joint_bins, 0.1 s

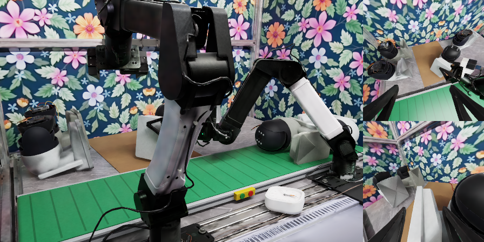R joints 51 129 66 63 19 10, 420 105 130, 86 51 -1, 51 -84 -18, 70. L joints 2 65 74 -46 16 11, 334 263 315, 78 -25 -58, -31 -95 0, 96. Camera -436 544 411, 81 -51 -27, -53 -85 1

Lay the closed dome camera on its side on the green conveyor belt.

128 128 128 128 128 128 175 128 128 128 128 128 128 254
